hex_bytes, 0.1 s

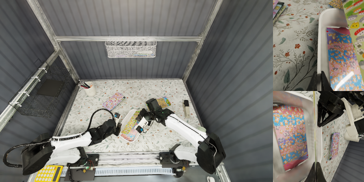R 4 724 345, -70 69 17, -59 -70 39, 2. L -124 811 340, 44 65 62, 86 -10 -50, 6. Camera 876, 0 77 64, 100 0 0

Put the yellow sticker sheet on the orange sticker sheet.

7DD7F67F27F67EA80EFFF800800800800800800FFF
